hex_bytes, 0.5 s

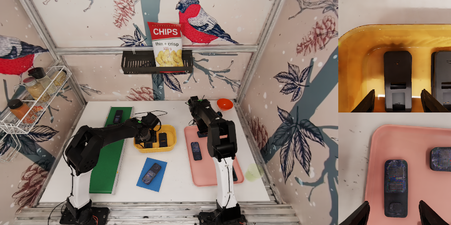R 211 781 588, 41 90 14, 20 6 -98, 66. L -136 797 521, -1 93 37, 100 -2 10, 62. Camera 847, -1 74 68, 100 1 0

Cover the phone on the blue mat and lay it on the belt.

80080080080080080041E7CC7FE8948217E38034D4
